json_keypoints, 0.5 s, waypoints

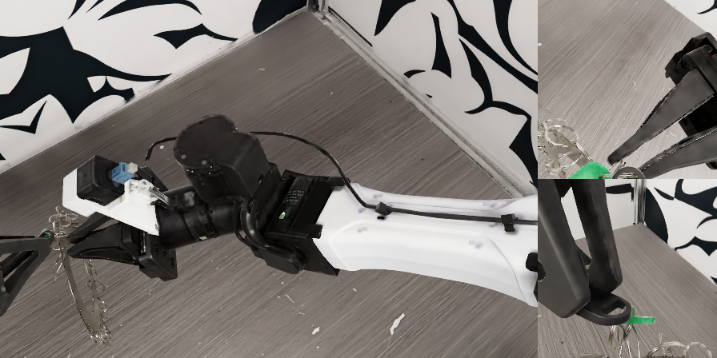R 431 19 239, 44 87 -23, 89 -46 -1, 12. L 431 61 282, 22 -80 -55, -80 -48 37, 17. Camera 136 -4 753, 41 -30 -86, -59 -81 0
{"right": {"points": [378.3, -85.3, 267.0, 416.8, 26.1, 239.4, 445.6, 11.4, 239.0]}, "left": {"points": [403.9, 157.1, 348.1, 416.0, 51.9, 288.7, 445.6, 69.5, 275.0]}}

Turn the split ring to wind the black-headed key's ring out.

{"right": {"points": [380.0, -84.6, 267.2, 419.0, 26.6, 239.7, 447.1, 12.2, 239.3]}, "left": {"points": [405.7, 156.9, 347.5, 418.2, 52.9, 286.8, 444.2, 68.3, 274.5]}}
